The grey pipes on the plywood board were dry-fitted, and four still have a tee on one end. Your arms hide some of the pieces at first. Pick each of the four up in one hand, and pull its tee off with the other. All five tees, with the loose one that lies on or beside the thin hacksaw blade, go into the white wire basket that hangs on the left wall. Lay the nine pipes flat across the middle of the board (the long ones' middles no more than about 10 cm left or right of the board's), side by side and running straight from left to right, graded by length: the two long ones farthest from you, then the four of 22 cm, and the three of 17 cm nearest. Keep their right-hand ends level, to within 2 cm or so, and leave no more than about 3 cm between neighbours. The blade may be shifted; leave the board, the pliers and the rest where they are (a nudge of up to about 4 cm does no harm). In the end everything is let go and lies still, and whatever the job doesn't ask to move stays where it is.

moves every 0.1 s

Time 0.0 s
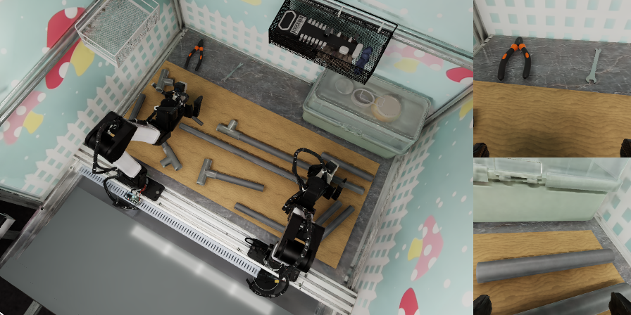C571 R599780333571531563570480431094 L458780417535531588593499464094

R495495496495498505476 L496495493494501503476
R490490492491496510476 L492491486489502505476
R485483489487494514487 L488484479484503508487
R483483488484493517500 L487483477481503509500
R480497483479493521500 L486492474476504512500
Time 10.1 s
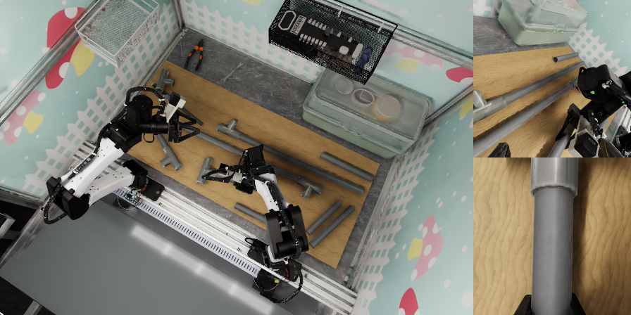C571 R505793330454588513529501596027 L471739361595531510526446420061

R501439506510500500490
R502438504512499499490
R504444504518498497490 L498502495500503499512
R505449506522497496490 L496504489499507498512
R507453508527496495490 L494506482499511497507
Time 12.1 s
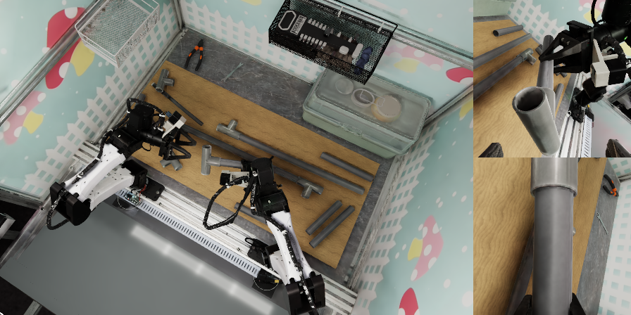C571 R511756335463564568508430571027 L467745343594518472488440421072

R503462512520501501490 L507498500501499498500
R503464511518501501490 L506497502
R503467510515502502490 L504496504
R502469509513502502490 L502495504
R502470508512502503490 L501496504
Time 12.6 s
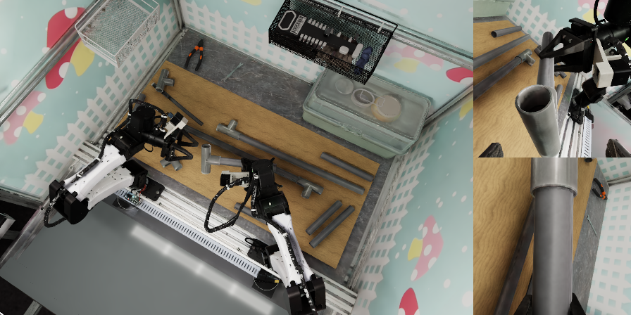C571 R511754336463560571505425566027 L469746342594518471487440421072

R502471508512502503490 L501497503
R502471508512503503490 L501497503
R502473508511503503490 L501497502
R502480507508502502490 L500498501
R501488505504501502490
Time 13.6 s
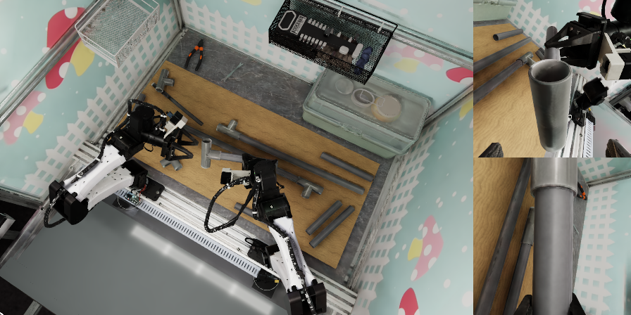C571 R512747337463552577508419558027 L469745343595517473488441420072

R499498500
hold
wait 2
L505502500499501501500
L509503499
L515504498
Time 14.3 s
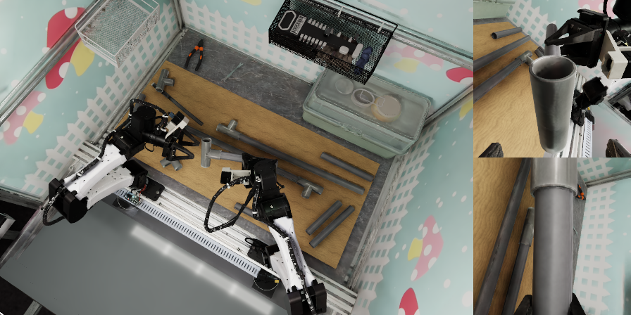C571 R512747338463551578509419558027 L470745342594518471487441421072

L518504497499500501500
L520503498
L520502499
L519501501500497500500
L518501501500497500500
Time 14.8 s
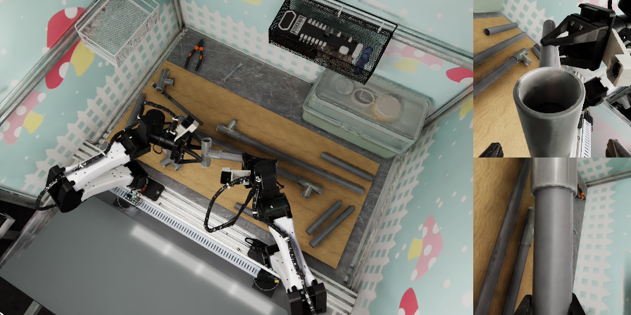C571 R512747338463551578509419558027 L477747339593519469486439422072

L515501502500497499500
L512500502500497499500
L508499503501497499460
L505499502501498499460
L503499502501499499460
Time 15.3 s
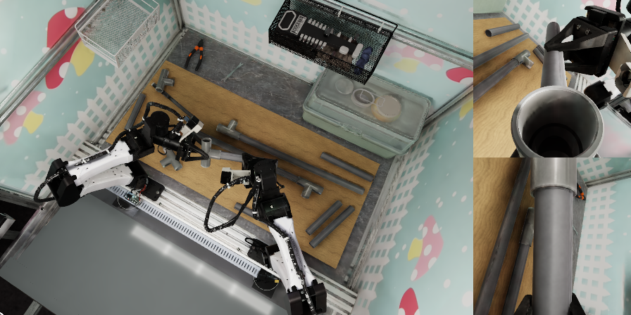C571 R512747338463551578509419558027 L481747339594519470488439422033

L502500502500499500467
L502500502500499500469
L502500502500499500469
L501500502500499499469
R501501500
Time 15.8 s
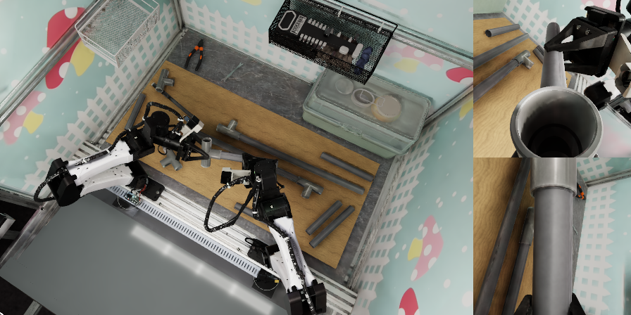C571 R512747338463551578509419558027 L481747339594519470488439422033

R502501500500501499490
R505502500499502498490 L500501501499499500490
R509504500498504498490 L499501501498500501490
R519507501497509495490 L497503502496499502490
R528511502496513493490 L496506502493499504490
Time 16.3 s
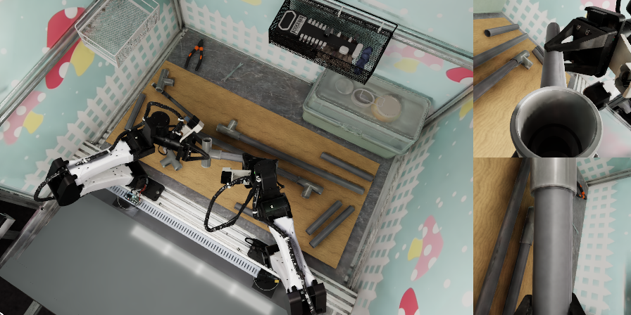C571 R512747338464552577509419558027 L481747339594519470488438422033

R539514502495518490490 L494508501491500505490
R550518502494523487490 L493510501489499506490
R560521501494528484490 L492512501488500507490
R571524500493532481490 L491514500486500508490
R569523496493531480490 L491512495486502507490
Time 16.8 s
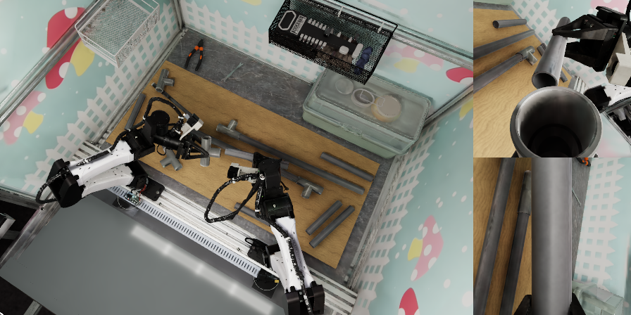C571 R524749339484557581513420559027 L480750341594521472495429429033

R559522491492527482490 L492507490487505505490
R540521491490518489490 L486495500495504504490
R527521493489512495490 L481483509503504503490
R515522495488508500490 L480472519512503505490
R508523495487506503490 L482465521518505505490
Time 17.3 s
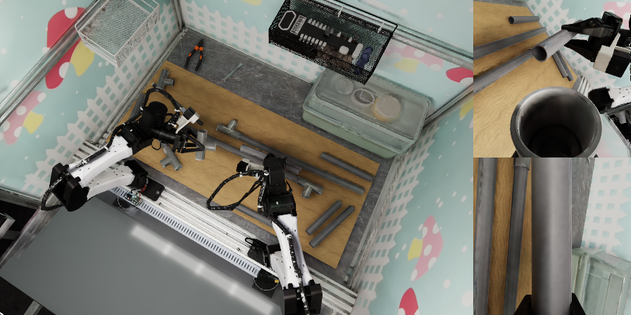C571 R534753339501563578519423561027 L476747349593528477504429429033

R503524494486504504490 L483469519520507508490
R501524493486503505490 L482476517519507510490
R499524492486503506490 L481479515518507511490
R499525492485502506490 L480478516519505512490
R499525491485502507490 L480477517519504511490
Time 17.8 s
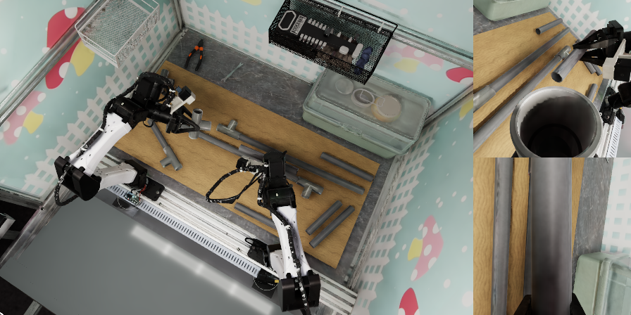C571 R533757340496571570527433569027 L472735362588545486511452413032

R499525491485502507490 L480476518519504511490
R498525490485502507490 L480476518519504511490
R497525491484502507490 L480475518519503511490
R497525491484502507490 L480474518520503510490
R497525490484501507490 L479473517520503510490
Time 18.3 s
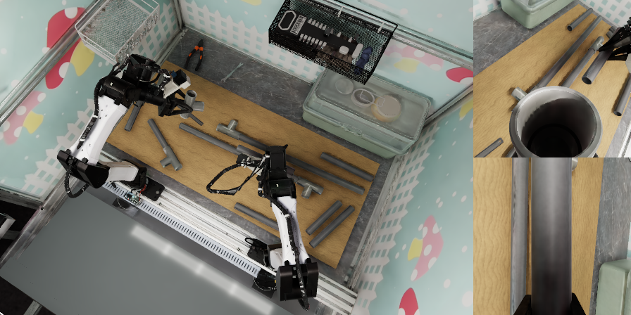C571 R531762341488578562535445576027 L466725375581558502517480404032

R497525488485501507490 L479473518520503509490
R497525488484501507490 L479473518520503509490
R496524488484501507490 L479473517520503509490
R496524489484501507490 L479472517520503509490
R496524487484501508490 L479471517520503508490
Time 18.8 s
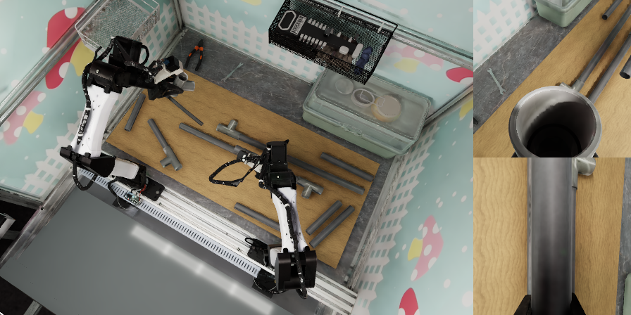C571 R528766342480583553541458581027 L459713387574563521519510402032

R496525487484501508490 L478470517520503508490
R496525486484501508490 L478471516520504507490
R495524487484500508490 L479470515520504507490
R495523486483500508490 L479471515520504507490
R495523486483500508490 L480471515521504507490
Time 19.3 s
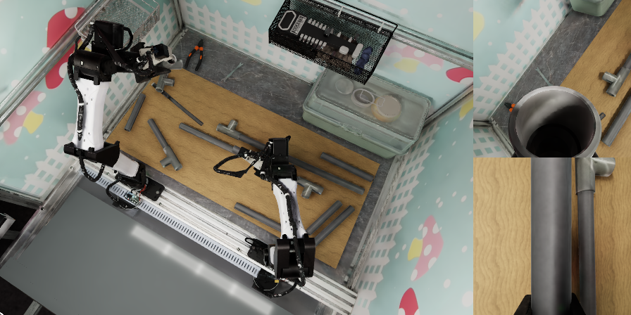C571 R526771342471585543546473585027 L451701398568561540518540410032

R495523485483500508490 L479472517521504507490
R495524484483500508490 L479473518521504508490
R494526484483500508490 L479474521521503508490
R494527484483500509490 L480476522521503508490
R496522483486500506490 L487485512514503506490
